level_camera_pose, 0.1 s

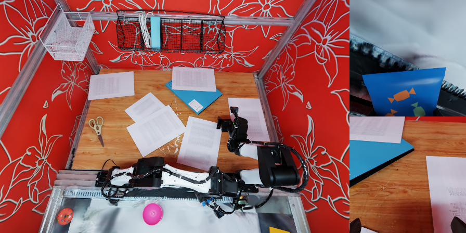R 316 867 460, -1 48 88, 100 -2 2, 95. L 153 898 71, 0 100 -6, -89 -3 -46, 53. Camera 939, 1 88 47, 100 -2 0
R579717365499548588600498502095 L538725268500600494411497454053

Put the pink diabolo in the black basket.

R571717359489552585599496515095 L533711274507600496417504444042
